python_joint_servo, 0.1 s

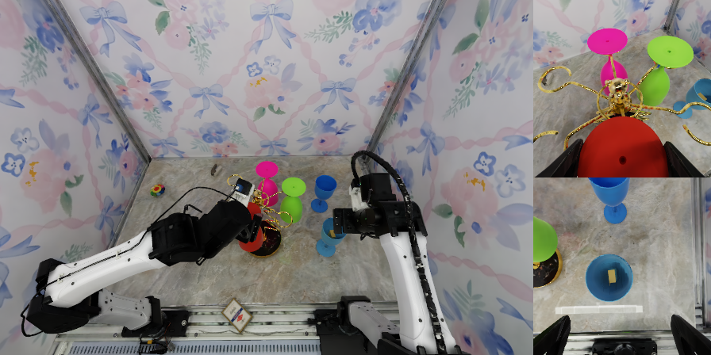R joints 0 62 79 -81 1 2, 220 -305 266, 42 0 -91, -3 -100 -1, 92. L joints -69 80 88 -50 -35 -26, 222 -2 333, 74 -37 -56, -46 -89 -2, 74. Camera -107 -59 879, 64 1 -77, -1 -100 -1
right.servo_j([0.005, 1.080, 1.371, -1.407, 0.012, 0.028])
right.gripper.move(0.092)
left.servo_j([-1.205, 1.403, 1.535, -0.876, -0.614, -0.454])
left.gripper.move(0.074)

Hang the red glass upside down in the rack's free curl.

right.servo_j([-0.007, 1.073, 1.373, -1.382, 0.019, 0.040])
right.gripper.move(0.093)
left.servo_j([-1.204, 1.395, 1.526, -0.846, -0.601, -0.434])
left.gripper.move(0.061)
